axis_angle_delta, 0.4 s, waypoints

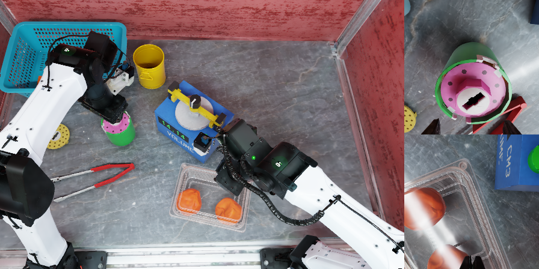R 209 -88 162, 21 31 -93, 83 -55 0, 0. L 375 199 142, 6 -4 -100, -53 -85 0, 48. Camera 13 2 851, 39 -6 -92, -2 -100 6

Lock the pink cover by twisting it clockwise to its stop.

right position: 0.0 0.0 0.0
left position: 0.0 -0.3 -2.4; rotation: 0.35 0.32 -0.88 2.6; gripper: 4.8
